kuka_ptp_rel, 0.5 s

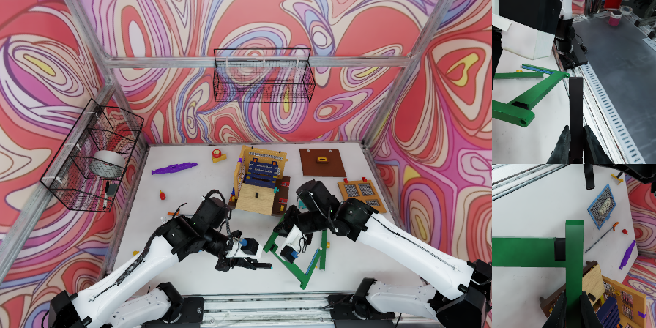R joints 46 70 63 -48 -21 -99, 177 -38 219, 12 64 -76, 44 65 62, 14. L joints -45 59 51 -49 50 49, 78 45 229, -27 -80 -54, -95 32 1, 12. Camera -119 63 905, 63 -1 -77, -2 -100 -1

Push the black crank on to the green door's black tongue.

R: PTP_REL {A1 -0.30, A2 -0.12, A3 -0.25, A4 0.16, A5 -0.55, A6 -0.28}
R: GRIP(0.0)
L: PTP_REL {A1 -3.21, A2 5.90, A3 2.32, A4 3.08, A5 1.70, A6 0.83}
L: GRIP(0.0)
